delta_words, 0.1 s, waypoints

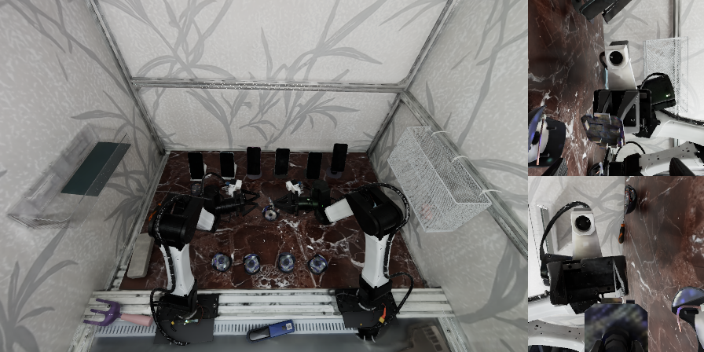R 72 759 470, -99 13 6, 13 99 2, 19. L -14 738 471, 96 8 28, 10 -99 -5, 72. Camera 854, 2 78 63, 100 -3 0

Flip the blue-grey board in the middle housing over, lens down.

R right 2 up 16 tipnear 1 cw 3 tipleft 6 close 14 L right 30 up 10 cw 5 tipright 5 close 1
